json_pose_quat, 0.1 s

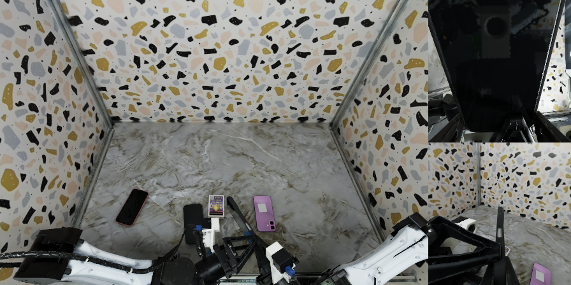R 57 -52 287, 88 48 -1, 48 -87 8, 9. L 57 -39 268, 47 -88 10, -5 9 99, 74. Camera -138 62 889, 65 -1 -76, 0 -100 1
{"right": {"position": [0.057, -0.052, 0.287], "rotation": [0.146, -0.682, -0.205, -0.687], "gripper": 0.009}, "left": {"position": [0.057, -0.039, 0.268], "rotation": [0.719, 0.652, 0.159, 0.181], "gripper": 0.074}}

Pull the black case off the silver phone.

{"right": {"position": [0.059, -0.055, 0.289], "rotation": [0.144, -0.679, -0.199, -0.692], "gripper": 0.029}, "left": {"position": [0.057, -0.040, 0.266], "rotation": [0.716, 0.655, 0.159, 0.182], "gripper": 0.055}}
